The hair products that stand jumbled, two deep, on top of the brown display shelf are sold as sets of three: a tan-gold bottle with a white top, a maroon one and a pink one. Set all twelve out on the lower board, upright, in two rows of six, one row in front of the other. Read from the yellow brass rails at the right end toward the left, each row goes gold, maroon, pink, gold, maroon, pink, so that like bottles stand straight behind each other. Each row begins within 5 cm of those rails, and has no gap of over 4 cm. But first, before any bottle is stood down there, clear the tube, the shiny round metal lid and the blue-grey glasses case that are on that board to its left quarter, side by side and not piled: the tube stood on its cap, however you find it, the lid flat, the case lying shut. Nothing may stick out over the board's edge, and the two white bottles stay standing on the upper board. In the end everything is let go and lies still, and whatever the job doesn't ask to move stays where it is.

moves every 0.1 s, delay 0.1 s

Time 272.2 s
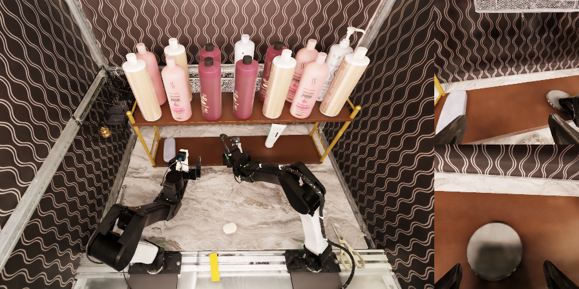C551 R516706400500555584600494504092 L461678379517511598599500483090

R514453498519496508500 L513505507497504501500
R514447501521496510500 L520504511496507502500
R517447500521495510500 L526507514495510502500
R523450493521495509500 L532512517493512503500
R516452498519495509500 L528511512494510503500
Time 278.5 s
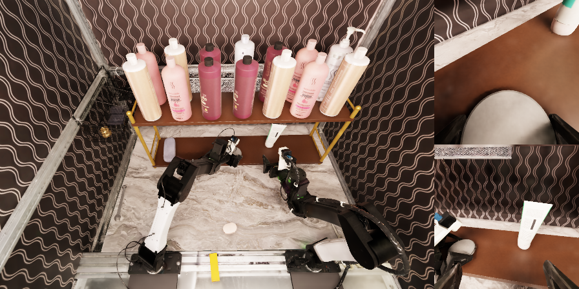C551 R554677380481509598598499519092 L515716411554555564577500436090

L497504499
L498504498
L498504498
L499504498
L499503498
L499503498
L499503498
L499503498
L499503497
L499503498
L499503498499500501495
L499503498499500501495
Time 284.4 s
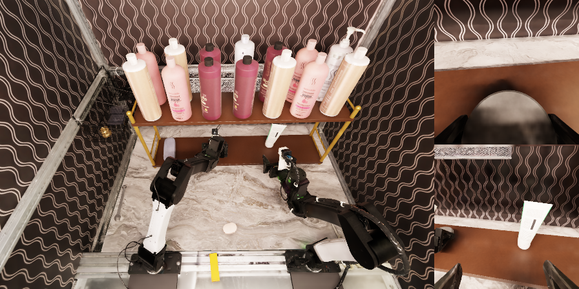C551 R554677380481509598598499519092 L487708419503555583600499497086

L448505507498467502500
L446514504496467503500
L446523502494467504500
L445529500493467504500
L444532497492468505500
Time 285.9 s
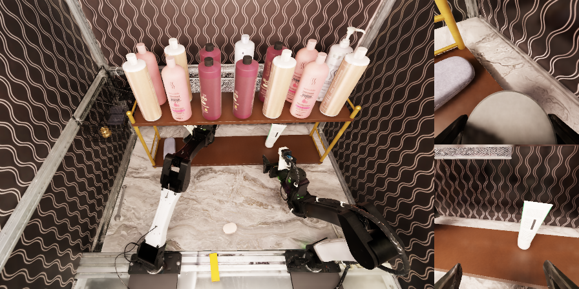C551 R554677380481509598598499519092 L451704433439556557562489577086

L475533480490492509500
L479532484491493509500
L481532485492494509500
L481533486492495509500
L481533487492495509500
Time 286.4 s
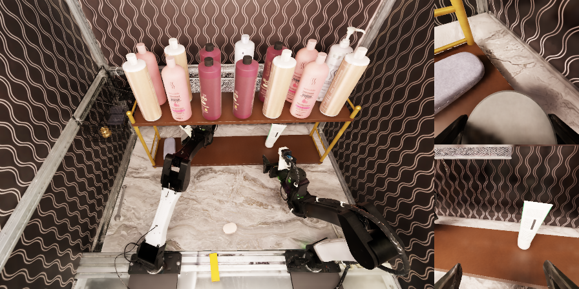C551 R554677380481509598598499519092 L448708431437557552558491581086

L481531487492495509500
L483527488493495509500
L484525488493495509500
L484525487493496509500
L485524488493496508500
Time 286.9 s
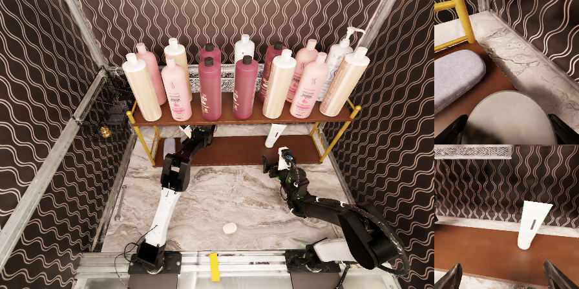C551 R554677380481509598598499519092 L448710431436557551558492581086

L485523488493496508500
L486520489493496507500
L489515490494497506500
L493507492496498504500
L498500496
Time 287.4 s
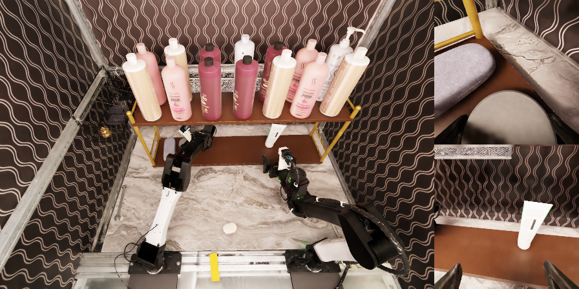C551 R554677380481509598598499519092 L444716428430555546555500583086

L500500498
hold
hold
hold
L501500500500501499514
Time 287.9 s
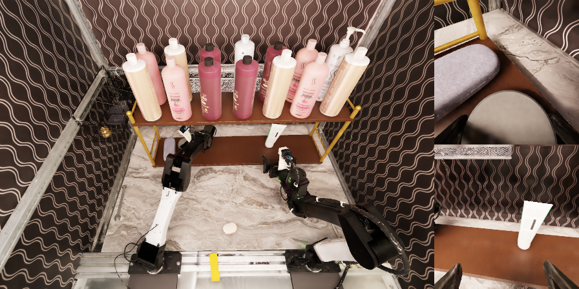C551 R554677380481509598598499519092 L443715428430555545555501584086

L501500500500501499506
L501500500500501499505
L502500500
L502500500
L503500500
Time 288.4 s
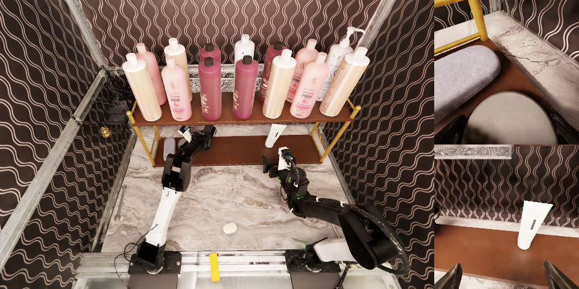C551 R554677380481509598598499519092 L443715428429553546554501584091

R500502502 L509489495
R501503504499501499500 L515477491
R502505506 L515473478500504499500
R503505508 L513469467503507500500
R504506509500502500500 L512465461507510501500
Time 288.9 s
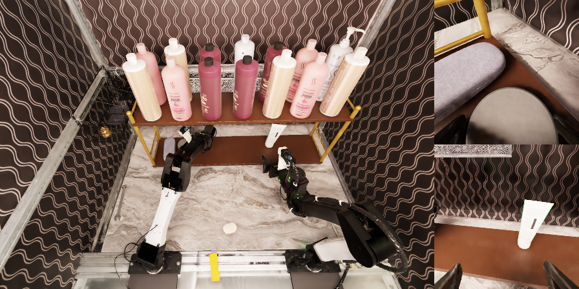C551 R554679381482511598598499519092 L443715419429556543556507582091

R503504507 L512466480511508499500
R502502507 L512466488516508498500
R504501509501502500500 L511468487517509498500
R505503511 L508471474515510500500
R504503509 L509468485515508499500
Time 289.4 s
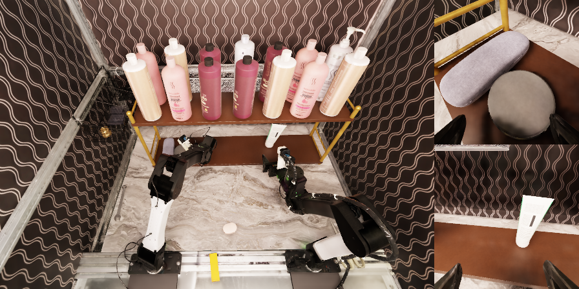C551 R555681384483512598599498517092 L444711402434554552566508575091

R504505509500502500500 L511461488517509499500
R504505510 L510459486518510499500
R505506513500502500500 L506459477517512500500
R505506510 L507460487516509499500
R504506510500502501500 L507453494516510499500
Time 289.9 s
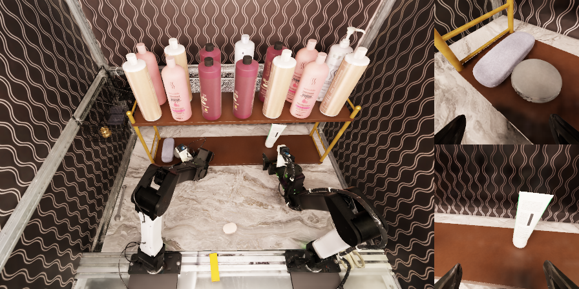C551 R557684387485513598599498515092 L444705390441549564575505566091

R504506511 L505448495516511499500
R505507513500502501500 L502445489515513500500
R505506510 L504451494514511499500
R504506510501502501500 L504448502514511499500
R504506511501502501500 L502447504512511500500
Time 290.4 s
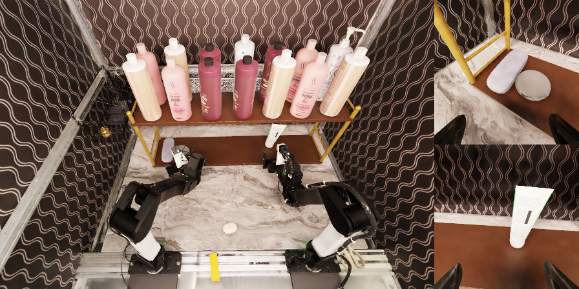C551 R558688391488515598599498513092 L443691383450540577584499554091

R505509513500503501500 L499443502512513500500
R505507510 L499448504511510500500
R506506510500502500496 L498448504511510500500
R506507511500502500500 L498449504510511501500
R507509513500503500500 L496445502510512501500
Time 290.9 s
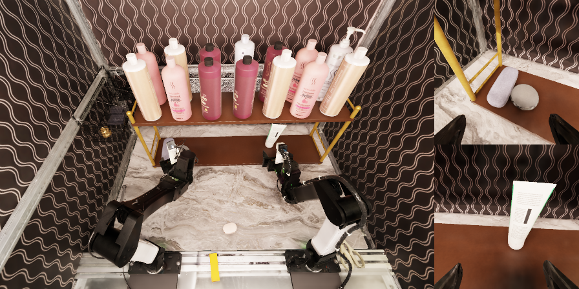C551 R559691395490515598599499511089 L441676382460534585590498543091

R505509510 L497450502510510500500
R505509509499502500500 L498450502509511500500
R506509510 L498451501508512501500
R507510512499503500500 L496443501509513501500
R506510510 L499444501510511500500
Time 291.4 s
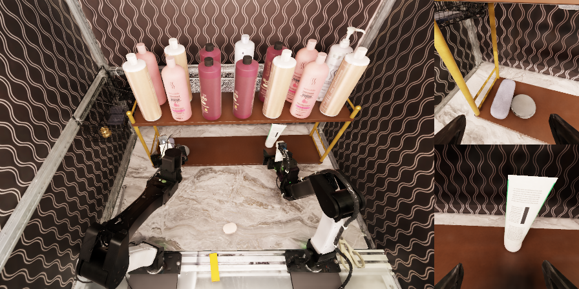C551 R561694400492516598600498509089 L437664380470530591595499532091

R505510508 L500439502511512500500
R505509508499503501500 L500439501511513501500
R506510510499503501500 L497435500511514501500
R505509508 L500440500511512500500
R506509507 L502439499511513500500
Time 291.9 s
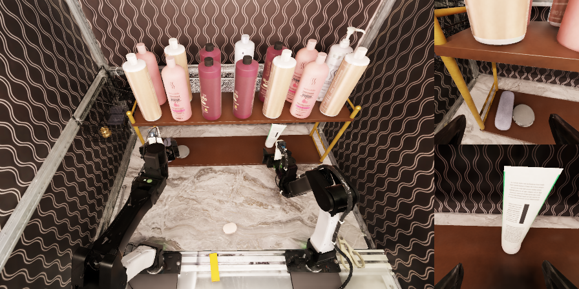C551 R561697403493517598600499507089 L432648380480523595598498521091

R506508505 L503444498510513501500
R506507505500503500500 L500445498510512501500
R505507505 L501446497511511501500
R505506504 L503450497511510501500
R505505503 L505458497510508500500
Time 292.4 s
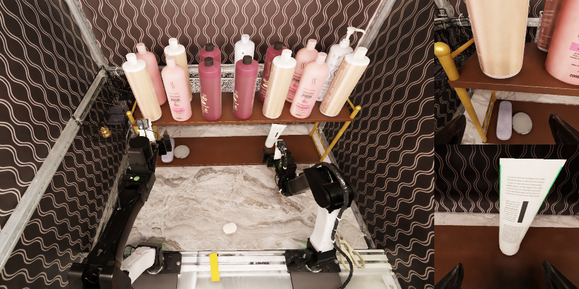C551 R562698405494518598600499507089 L430638380490520597599499510091

R505505502 L505460497509507500500
R505504503 L504460497509506500500
R505505503 L502457497510505500500
R506505503 L502458497511504500500
R505506502 L502459497511504500500
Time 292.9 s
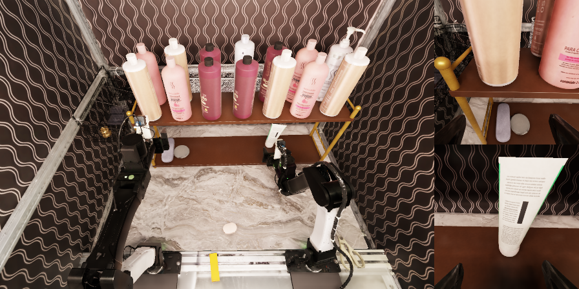C551 R562699406494517598600499506089 L430634379495520598600500505091

R505506502499502500500 L501460497511504500500
R504506502 L501458497511504500500
R504505502 L502460497511503499500
R504506501 L503463497510503499500
R504507501 L503467497509502499500
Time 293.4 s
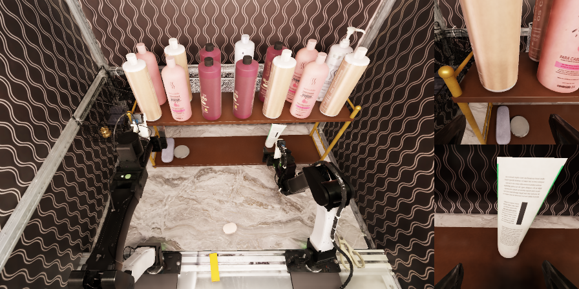C551 R563699406494517598600499506089 L430631379498518598600500502091

R504507500 L502468497509501499500
R504506500 L502467498510501500500
R503502500 L502467498510501500500
L502470498509501500500
L501477498508501500500
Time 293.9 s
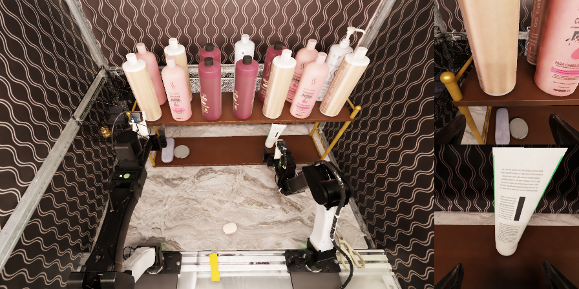C551 R564700406495518598600499505089 L430628379499516599600500501091

L501486499505500500500
L500494500
hold
hold
hold
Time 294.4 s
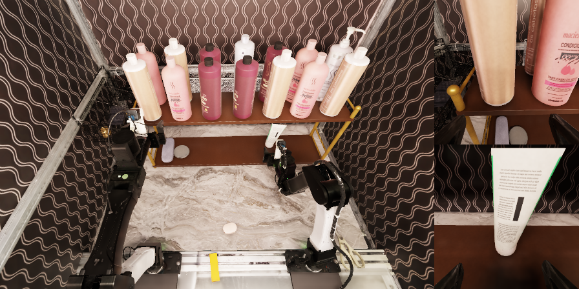C551 R564700406496518598600499504089 L431623378500510599600500501091

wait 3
L500502501
hold
L500502501
L499502501
R501502511 L499502501
R502503522
R502506535
R501510540 L501502501
R499514536496499499500
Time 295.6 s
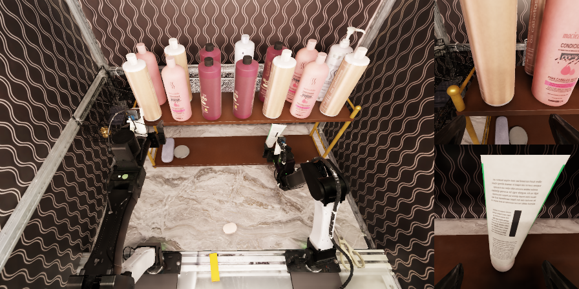C551 R565699414498515599600499502089 L431623378500510599600500501091

R497516532495498499500
R497516526495498499500
R497515519495498499500
R497514509495498499495
R497512503495498499495
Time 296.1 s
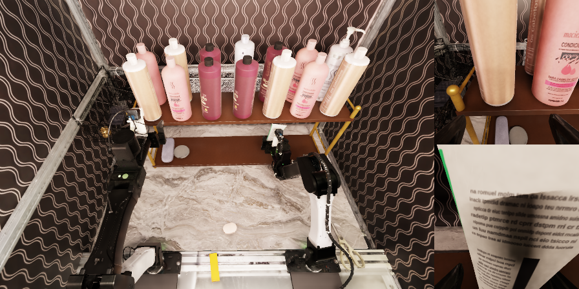C551 R565702427498515599600500502087 L431623379500510599600500501091

R497510500496498499490
R497508501497498499490
R498508501497498499490
R497508501497498499490
R498507500497498499490
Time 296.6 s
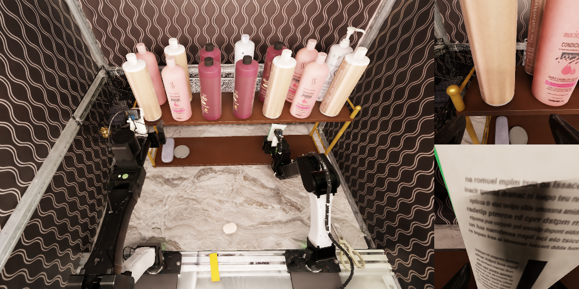C551 R565703427498517599600499502070 L431623379499510599600500501091

R499505500498499499490
R499502500499499499490
R500501500500500499490
R499500500500500500490
R498500500500500500490
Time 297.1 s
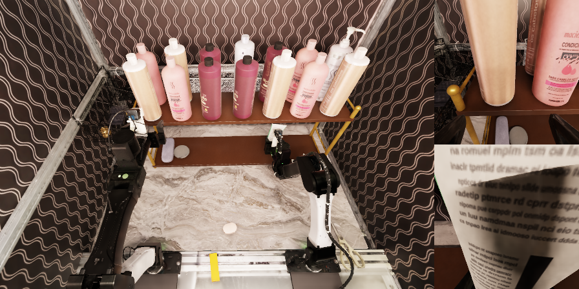C551 R565704427497519598600499503054 L431623379499510599600500501091

R499499500500500500490
R500500500500500500490
R501500500500501500490
R501500500500501500490
R501499500500501500495
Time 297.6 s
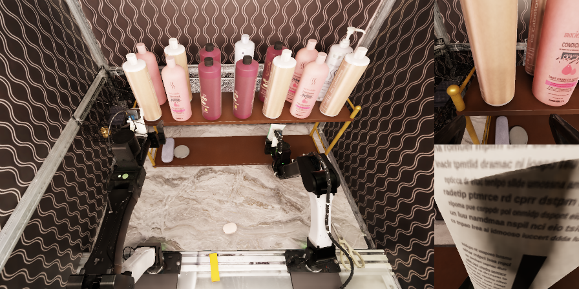C551 R565704427496519598600499504049 L431623379499510599600500501091

R501500500500501500495
R501492500500501500495
R501485500500501500505
R501477500
R501470499
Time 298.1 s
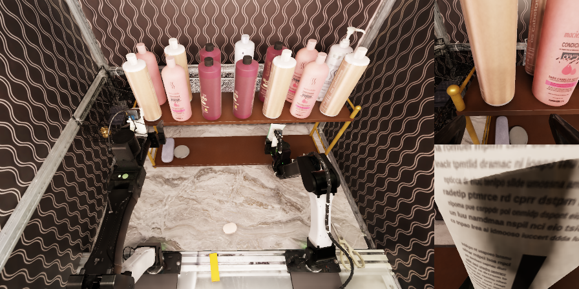C551 R565704427496519598600499504049 L431623379499510599600500501091

R501471499
R501471499503500500500
R500471500505500501500
R499471501506500501500
R500471501506500501500
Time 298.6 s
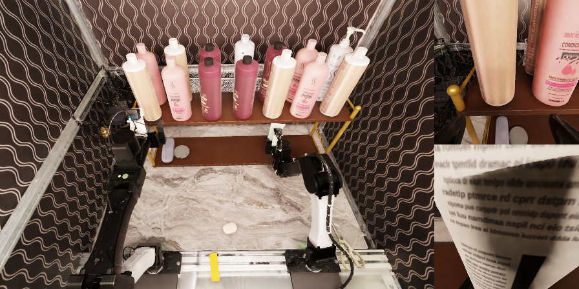C551 R565704427497524597600499503049 L431623379499510599600500501091

R500471501506500501500
R499472501506500501500
R499474502507500501500
R499482501505500501500
R499491501503500500500
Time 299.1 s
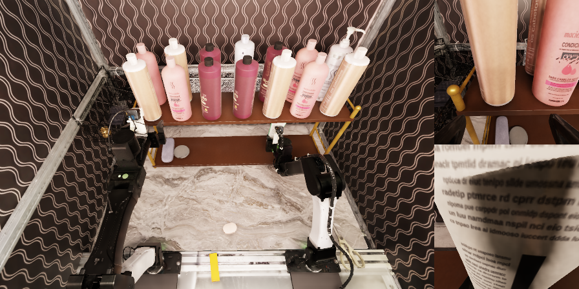C551 R565699427497521598600499503049 L431623379499510599600500501091

R499496501
R499497501
R499497501
R499498501
hold
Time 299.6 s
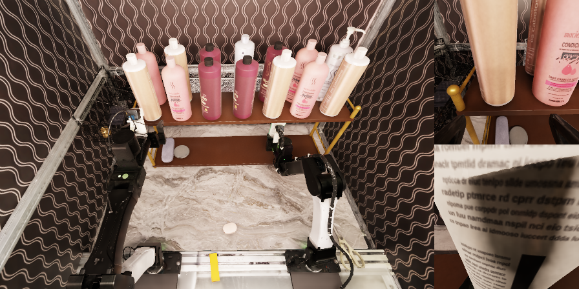C551 R565697427497520598600499503049 L431623379499510599600500501091

hold
hold
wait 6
R490502499500501500500
R481502497500502500500
R468502495500504501500
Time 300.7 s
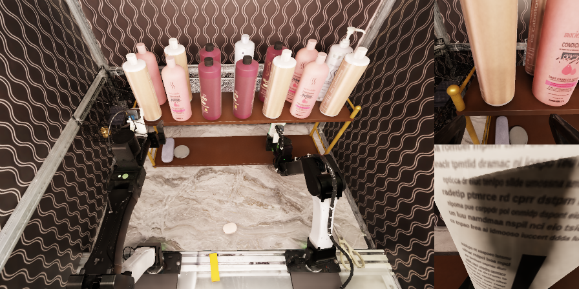C551 R564697427498519598600498503049 L431623379499510599600500501091

R461503494500505501500
R465504495500507501500
R468508494499509501500
R471514494497511501500
R472521494495511501500
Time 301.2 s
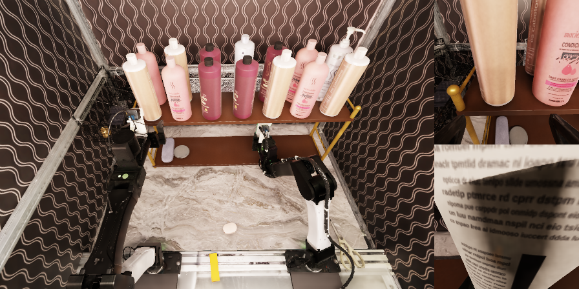C551 R546691424500514599600498501049 L431623379499510599600500501091

R470526493494511500500
R469529492493511499500
R471530493492511499500
R470529492492511498500
R470529492493511498500
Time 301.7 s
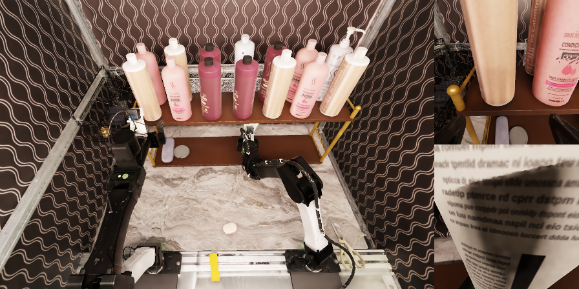C551 R527690422508513599600501492049 L431623379499510599600500501091

R471529492493511497500
R470531491492511497500
R470532491492511496500
R471531491492511496500
R473534491492511496500
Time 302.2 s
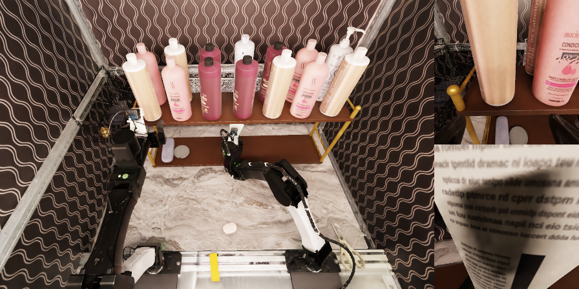C551 R511690419515512598599503485049 L431623379499510599600500501091

R477536492492510495500
R483537493492510494500
R489537494492509494500
R495536495492508494500
R500537495492506494500
